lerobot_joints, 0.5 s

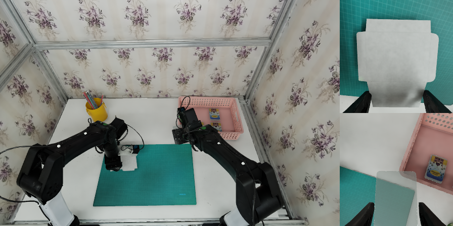R joints 24 90 67 -31 4 7, 376 -137 151, 58 19 -79, 30 -95 -1, 60. L joints -26 104 73 -62 0 52, 283 171 59, -4 2 -100, -97 -23 4, 68. Camera -115 -77 881, 64 0 -76, -1 -100 0
{"right_j1.pos": 24.2, "right_j2.pos": 90.0, "right_j3.pos": 67.1, "right_j4.pos": -30.7, "right_j5.pos": 4.3, "right_j6.pos": 6.9, "right_grip.pos": 69, "left_j1.pos": -25.6, "left_j2.pos": 103.9, "left_j3.pos": 73.4, "left_j4.pos": -62.1, "left_j5.pos": 0.1, "left_j6.pos": 52.1, "left_grip.pos": 78}

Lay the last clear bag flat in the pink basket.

{"right_j1.pos": 16.6, "right_j2.pos": 101.2, "right_j3.pos": 78.5, "right_j4.pos": -34.2, "right_j5.pos": 3.6, "right_j6.pos": 5.5, "right_grip.pos": 65, "left_j1.pos": -32.8, "left_j2.pos": 104.0, "left_j3.pos": 76.6, "left_j4.pos": -63.3, "left_j5.pos": 0.4, "left_j6.pos": 58.5, "left_grip.pos": 74}
